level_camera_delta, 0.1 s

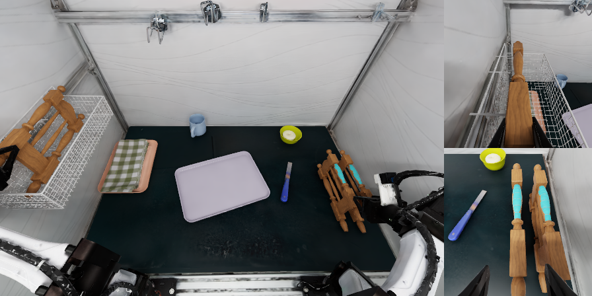R 473 607 287, -2 65 76, 100 0 2, 58. L -481 344 277, -2 22 97, 100 -1 2, 26. Camera 795, 0 77 64, 100 0 0

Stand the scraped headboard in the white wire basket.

R500500500500500500501 L506503502501502501474
